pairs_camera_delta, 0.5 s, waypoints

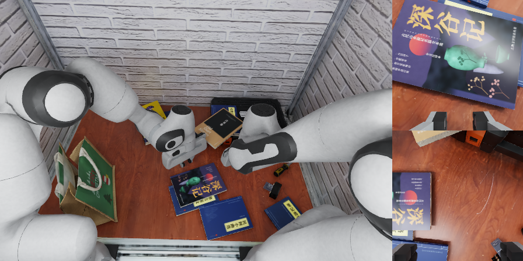R 186 118 853, -2 63 77, 92 -28 26, 77. L -42 138 947, 3 75 66, -81 40 -42, 24. Camera 891, 3 -63 -78

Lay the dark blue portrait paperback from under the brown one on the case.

R: grip=+1 | L: position x=+4 y=+0 z=+4 rotation rx=+3.9 ry=+8.9 rz=+9.5 grip=+1
